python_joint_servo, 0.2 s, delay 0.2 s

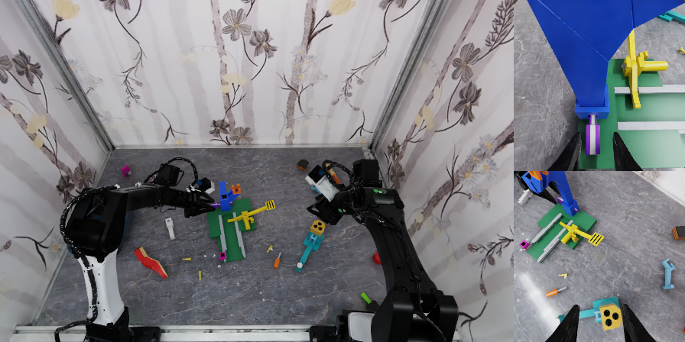R joints -4 74 65 -51 -34 -43, 313 -232 216, 44 52 -73, 75 -67 -3, 38. L joints -10 119 71 -12 49 52, 417 102 54, 16 -80 -58, -98 -21 1, 27. Camera -128 -65 903, 64 0 -77, 0 -100 0
right.servo_j([-0.063, 1.292, 1.127, -0.886, -0.590, -0.742])
right.gripper.move(0.038)
left.servo_j([-0.178, 2.082, 1.232, -0.204, 0.860, 0.910])
left.gripper.move(0.027)

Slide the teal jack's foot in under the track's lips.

right.servo_j([0.055, 1.256, 1.148, -0.965, -0.400, -0.411])
left.servo_j([-0.102, 1.926, 1.248, -0.434, 0.855, 0.982])
left.gripper.move(0.028)
